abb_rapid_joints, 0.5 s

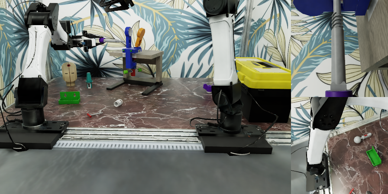R joints 51 100 119 -58 -34 -3, 210 101 390, -5 85 -52, 93 -16 -34, 46. L joints 7 128 91 39 74 88, 549 202 240, 36 -93 0, -1 -1 -100, 26. Camera -658 -73 354, 95 4 -32, 4 -100 0
T_ROB_R: MoveAbsJ [51.3,100.2,118.8,-58.3,-33.6,-3.0], vmax, fine, tool0;
T_ROB_R: g_MoveTo 46.3;
T_ROB_L: MoveAbsJ [6.6,128.2,91.5,39.4,74.3,87.6], vmax, fine, tool0;
T_ROB_L: g_MoveTo 25.7;

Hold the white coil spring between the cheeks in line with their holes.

T_ROB_R: MoveAbsJ [52.0,107.4,119.8,-63.3,-27.7,10.7], vmax, fine, tool0;
T_ROB_R: g_MoveTo 46.0;
T_ROB_L: g_MoveTo 0.0;
